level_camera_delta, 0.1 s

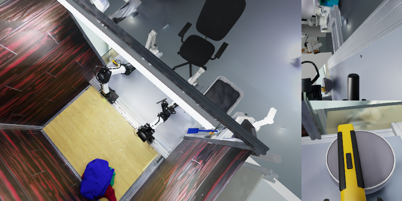R -353 1266 723, -58 51 64, 74 1 67, 48. L 128 1227 316, -6 40 91, 18 91 -38, 10. Camera 1369, -1 97 25, 100 1 0

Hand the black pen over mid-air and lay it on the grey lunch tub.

R529481485500508498501 L500500500500500500490
